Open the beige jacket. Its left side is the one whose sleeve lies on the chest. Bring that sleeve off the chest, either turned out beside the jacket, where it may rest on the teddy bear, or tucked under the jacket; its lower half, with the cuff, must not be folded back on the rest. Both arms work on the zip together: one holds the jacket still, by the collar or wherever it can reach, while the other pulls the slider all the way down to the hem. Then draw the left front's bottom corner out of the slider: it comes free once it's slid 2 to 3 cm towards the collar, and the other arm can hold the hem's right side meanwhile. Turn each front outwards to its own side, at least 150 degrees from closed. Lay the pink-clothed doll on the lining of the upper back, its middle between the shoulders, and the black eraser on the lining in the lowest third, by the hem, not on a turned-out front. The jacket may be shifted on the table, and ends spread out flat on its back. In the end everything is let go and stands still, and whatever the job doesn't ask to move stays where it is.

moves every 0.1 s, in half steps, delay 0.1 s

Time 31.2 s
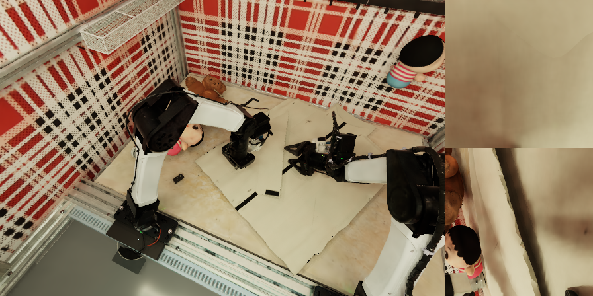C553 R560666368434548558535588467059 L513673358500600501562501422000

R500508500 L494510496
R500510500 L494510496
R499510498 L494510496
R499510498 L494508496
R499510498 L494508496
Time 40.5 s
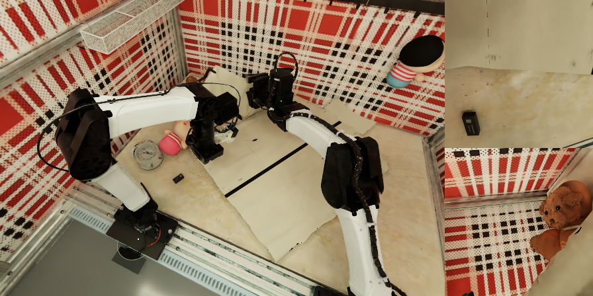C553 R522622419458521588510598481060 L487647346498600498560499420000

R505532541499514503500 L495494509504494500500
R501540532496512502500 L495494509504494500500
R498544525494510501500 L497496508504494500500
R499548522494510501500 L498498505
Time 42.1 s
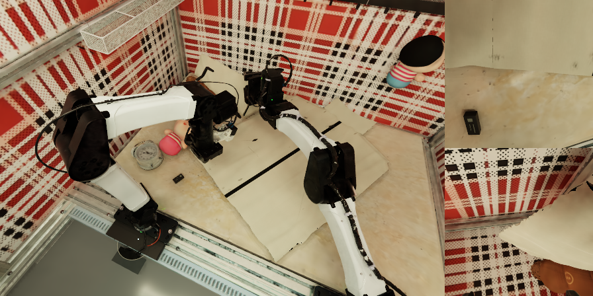C553 R521629428465522591507598480060 L486646347499600499562500422000

R500486500
R500486500
R502486499
R502488499
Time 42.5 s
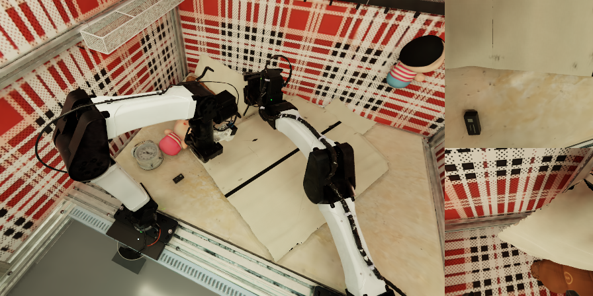C553 R521629428465521591507598480060 L486646347499600500562500422000

R502492499
R502492499
R502492499
R500492500
R500492500
R502492499
R502492499
R500492500
R502492499
R500492500
R500494500
R500494500
R528498490497502493468 L500500500500502500540
R557504480490506487468 L500500500500500500540
R579506470487506480482 L500500500500500500540
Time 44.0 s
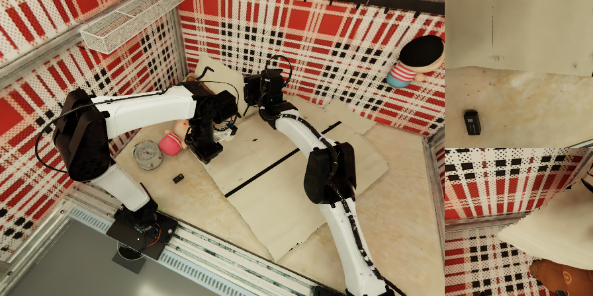C553 R522630427465523591508597478038 L486646347499600500562500422026

R595496472488508477500 L500500500500500500531
R604500472486508473500 L500500500500500500524
R598514470484508472500 L500500500500500500509
R561526475483504477500
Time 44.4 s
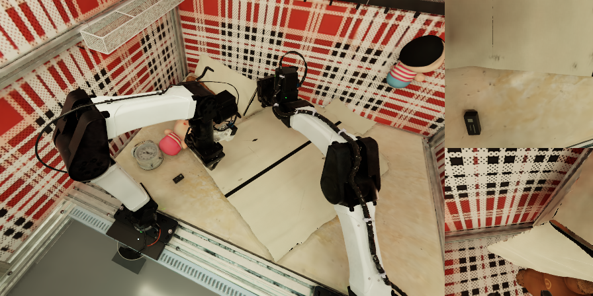C553 R537628422473532591516595472029 L486646347499600500562500422069

R558536473481504476500
R568540470478504475500
R584542463475506472500
R595532463476508471500 L516502526501502497500
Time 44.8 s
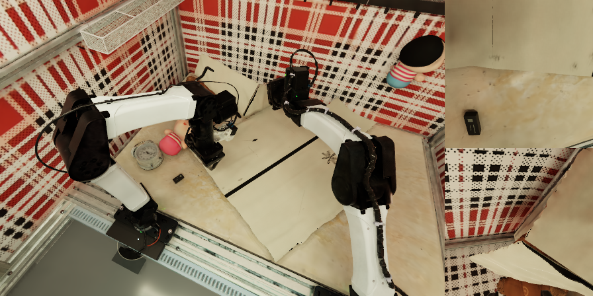C553 R546631418478541588524590464029 L486646347499600500562500422069

R604528463476510471500 L533506551
R599532461476510471500 L546510571503504497500
R569532468479506477500 L536516558
R564542466478504475500 L536516556501504497500
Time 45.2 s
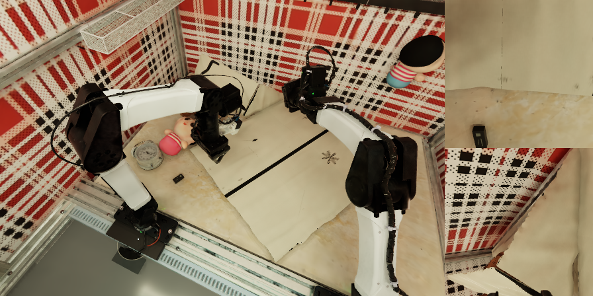C553 R561632415488549586532584457029 L492646355501600501562500422069

R567548464476504475500 L538512562502504495500
R580552459475506472500 L546514576502504495500
R570540465479506477500 L536516558
R573540466479508477500 L536518556501506497500
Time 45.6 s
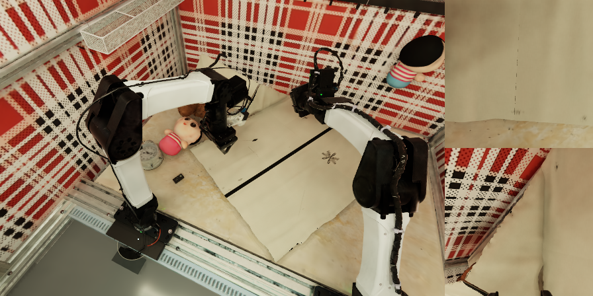C553 R569636411494556583538578450029 L497647364503600503562501421069

R570542465479506477500 L537518560501506497500
R576552460475506474500 L545518574500504496500
R565546465480506478500 L534518557
R569546463479506477500 L535520555498504496500
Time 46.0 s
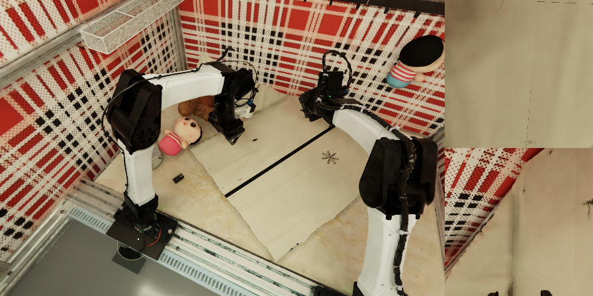C553 R578640408502561579543571444029 L504647374505600505560502420069

R571544463478506475500 L537520556498506496500
R578546459475508474500 L547520569498506496500
R565538465480506478500 L531524550
R571542463477508477500 L527528547496504500500
